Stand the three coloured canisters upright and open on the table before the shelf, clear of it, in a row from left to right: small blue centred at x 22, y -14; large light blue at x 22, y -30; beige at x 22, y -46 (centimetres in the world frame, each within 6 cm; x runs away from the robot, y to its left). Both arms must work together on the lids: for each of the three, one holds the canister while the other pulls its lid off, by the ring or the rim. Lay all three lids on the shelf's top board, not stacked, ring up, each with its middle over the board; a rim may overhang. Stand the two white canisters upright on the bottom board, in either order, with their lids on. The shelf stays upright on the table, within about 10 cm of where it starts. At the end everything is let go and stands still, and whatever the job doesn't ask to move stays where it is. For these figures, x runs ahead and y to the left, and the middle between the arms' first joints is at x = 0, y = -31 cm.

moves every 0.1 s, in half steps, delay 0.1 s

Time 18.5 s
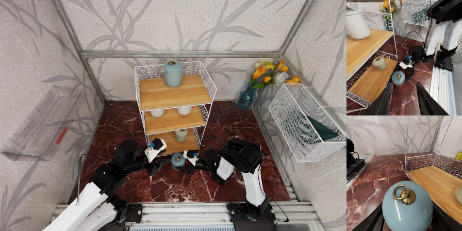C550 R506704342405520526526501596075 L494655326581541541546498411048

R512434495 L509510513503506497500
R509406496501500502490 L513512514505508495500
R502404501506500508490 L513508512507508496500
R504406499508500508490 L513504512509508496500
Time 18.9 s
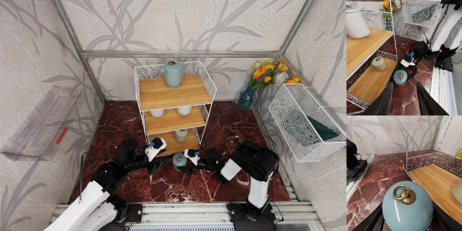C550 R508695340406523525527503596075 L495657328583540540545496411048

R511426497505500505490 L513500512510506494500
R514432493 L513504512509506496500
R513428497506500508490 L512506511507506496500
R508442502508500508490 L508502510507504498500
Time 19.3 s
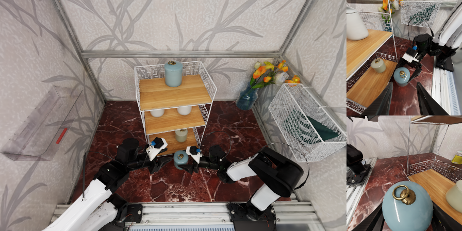C550 R510688338406524525527504596075 L496657329584538539543497410048

R507448504508498508490 L508502510507504498500
R506448502508498508490 L508502508507504498500
R506440502510498511490 L508504508507504498500
R502430501513498512490 L506506508505504497500
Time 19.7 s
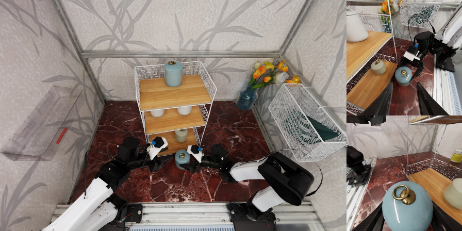C550 R511687338407527526528506596075 L497657330585537538542498409048

R501432502513496512490 L506506508505504497500
R501436502513496512490 L506506508507504498500
R501436504513496512490 L509506506507506498500
R497436505515496514490 L507504506507504498500
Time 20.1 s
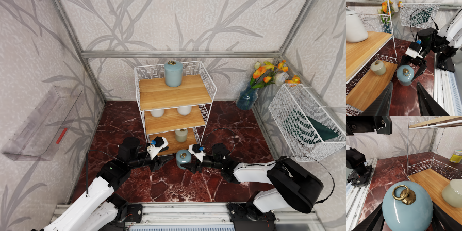C550 R513685337408528526529506596075 L497658331586536538541498409048

R495438505515496514490 L505502503504504499500
R492438506517496515490 L503502503
R492440508517496515490 L503502503
R492438508518496517490 L503502503
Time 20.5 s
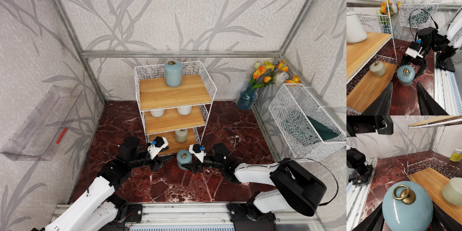C550 R513685337408529526529507596075 L497658331586535537540499408048

R491436510518496517490 L503502503
R491440510516496517490
R492448508515496514490
R492464506512498509490
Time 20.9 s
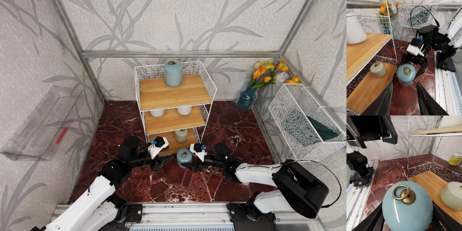C550 R513679337406523525527504596075 L498658331586534537539500408048

R495482503505500505490
R499496502
hold
hold
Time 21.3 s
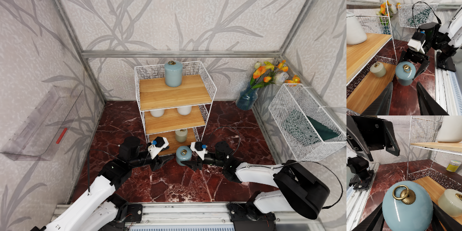C550 R512676338405519526526501596075 L498658331586534537539500408048

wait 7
L521508506502500501500
L541514511504500501500
L559520518506500502500
L560514524508496500500
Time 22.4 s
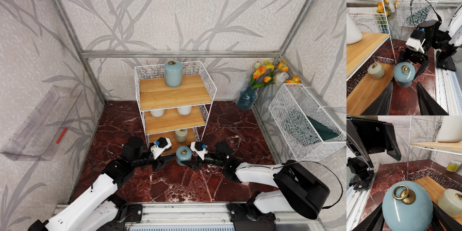C550 R512676338405519526526502596075 L503662331587537533536500407048

L552504530511494499500
L538494529511492497500
L532486527510492494500
L527486524508492494500
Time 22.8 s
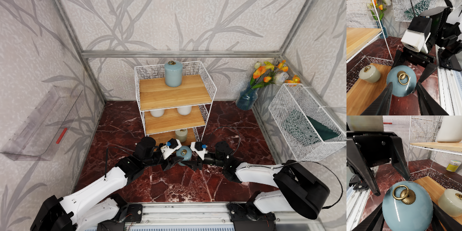C550 R512676338405519526527502596075 L510667334586538533535503406048

L525486523506492493500
L524484521506492493500
L520482518505494495500
L515488514503494495500
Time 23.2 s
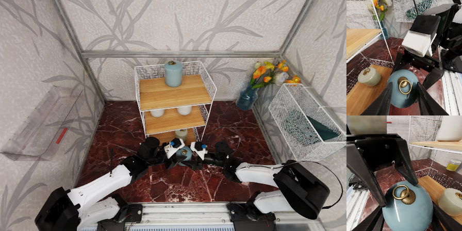C550 R512677338406520526527502596075 L513668336586537535536504407048

L512492511503496495500
L508496510503496497500
L506498508
L505498505
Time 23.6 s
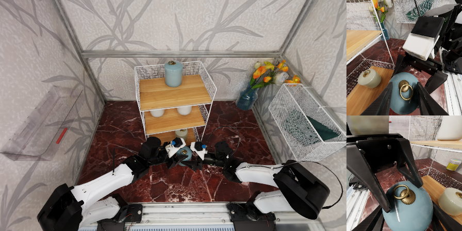C550 R512677338406520526527502596075 L514668337586536536537504407048

L503498503
hold
hold
L501498502
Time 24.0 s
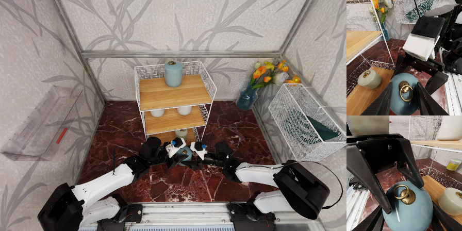C550 R512677338406520526527502596075 L515668337586536536537505407048

hold
hold
hold
hold
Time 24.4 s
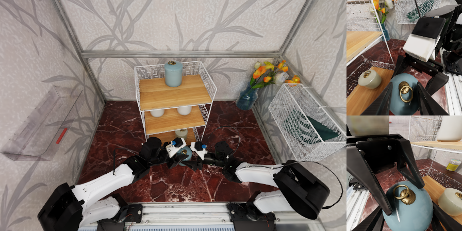C550 R512677338406520526527502596075 L515668337586535537538505407048

hold
hold
L500500500500500500460
L500500500500500500460
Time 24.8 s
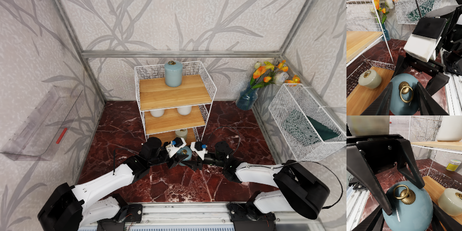C550 R512677338406520526527502596075 L515667337586534537537505407028

L498504499498500501472
L498504501498498501475
L498506501498500501475
L498504499498500501475
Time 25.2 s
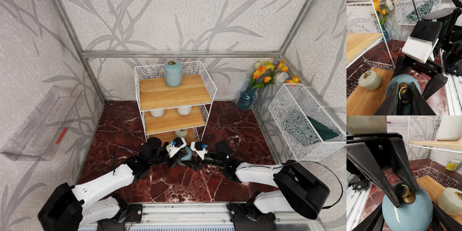C550 R512677338406520527528502596075 L515667337586534537538505407026

R499506498 L498496499
R499510498 L498490499
R499516498 L498484499
R500518500 L500476500
R502520501 L501468498
R504522499 L502462499
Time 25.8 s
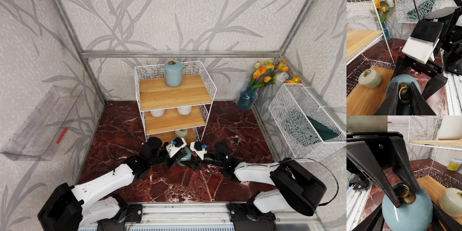C550 R511678338405519525526503596075 L515668337585537537539504408026

R507522498 L503460497
R507522498 L505462497503502495490
R507524498500502494490 L505464497504502493490
R507526498498502493490 L504466499504502493490
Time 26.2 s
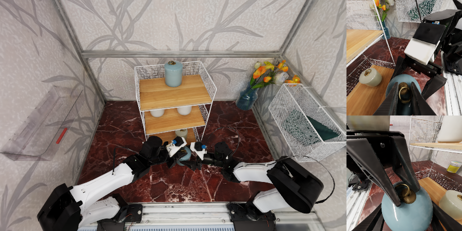C550 R511677338405517525526501597075 L514667337585538537539504408026

R509526498498502493490 L502466501504502493490
R509526498498502493490 L504466501504502493490
R507526498498502493490 L504468499504502493490
R507526498496502493490 L504470499506502493490
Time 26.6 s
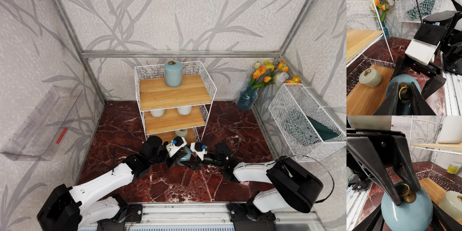C550 R511677338404516525525499597075 L515666337585539536538503408026

R507526498491502494490 L504474501506502493490
R502512501495502497490 L503488503
hold
L504502501
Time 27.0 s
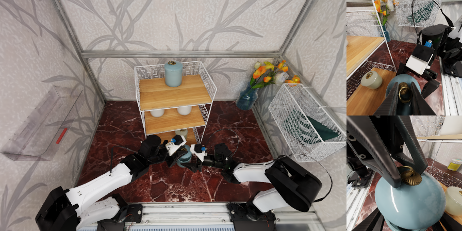C550 R512681338405520526526501596075 L515663336586535537538504408026

L503502503
R499496502 L501504502
R498496501 L501504502
R498494501
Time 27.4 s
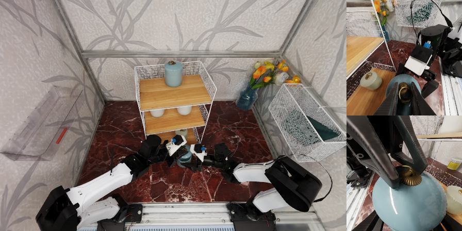C550 R512681338406520526526501596075 L515663337586535536538503407026

R498494501
R498494501
R498494501
R498494501
R498494501 L472498489
R499494502 L446492478
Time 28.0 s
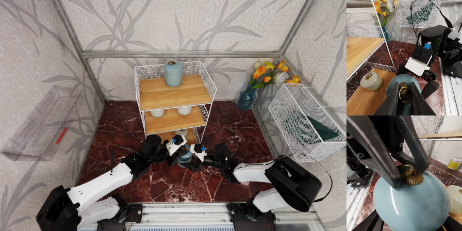C550 R512681338406520526527502596075 L515662337586534537538504407026

R499494502 L426478468499498502490
R500496500 L422476459497498505490
L427486456494500509490
R505510497 L452478471489496512490
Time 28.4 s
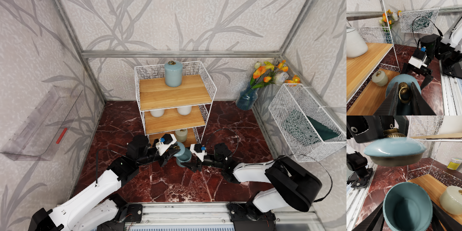C550 R512681338405520526527501596075 L503654334586529542542507409026

R509522496 L474456487489492512490
R514534493 L490434497492488508490
R515534491 L491454502492486506490
R499528487500502500490 L493466504488482507490
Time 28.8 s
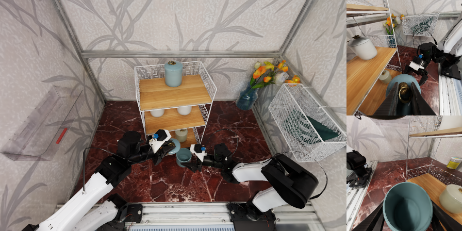C550 R513685338406521527528502596075 L501641334585529545545508411026

R481516487 L495464511485478509490
R470516490503506503490 L496438515490476508490
R473514491503504503490 L494448515493480504490
R471508499503508503490 L490456516492478506490
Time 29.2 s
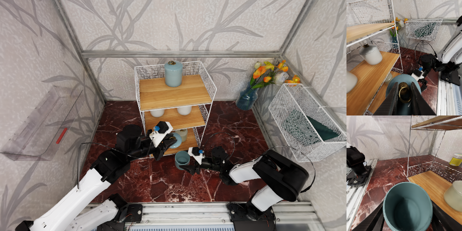C550 R509689336406523526527503596075 L502630336581530550551507414026

R468500504505510505490 L490458514490476508490
R458500503507512506490 L494436515490474506490
R468500502505510503490 L493450513493478504490
R472500505505512503490 L488454515492476506490
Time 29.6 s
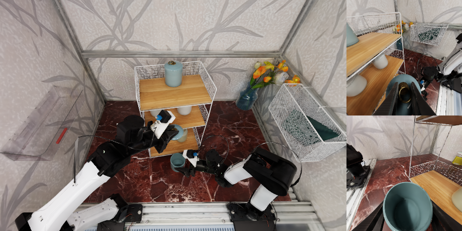C550 R503691335407523528529503596075 L503619338577530556557506418026

R469496508505512505490 L488458515490476508490
R461500506505512505490 L491442518490474508490
R470500503503510503490 L488458513492478506490
R472500503503510503490 L491462518492478506490
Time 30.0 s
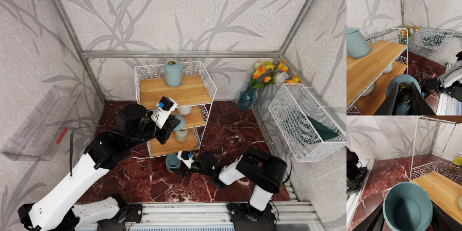C550 R498692335408522531533502595075 L504607341572530562564505423026

R468500504505512503490 L497464526490476508490
R460504504503512503490 L508450533492476508490
R470504503503510503490 L502468523492480506490
R464504503503512503490 L508492533492482508490
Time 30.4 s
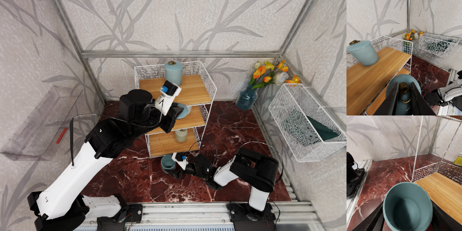C550 R492693334409522534535501594075 L507596346567530568570505428026

R451508504503514503490 L519510544492486508490
R434512499503516503490 L540508562492486508490
R452508500501514502490 L529514547494490507490
R464512505501514502490 L531516547495492505490
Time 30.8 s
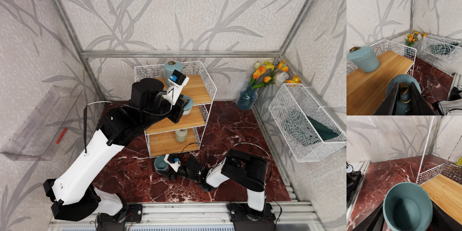C550 R482695333410521537538501592075 L514596354564534569572505431026

R469516508501514502490 L529514549497492503490
R461524506500516500490 L540506562499492502490
R470520503500512500490 L532510550498494501490
R478522498502510501490 L535512548
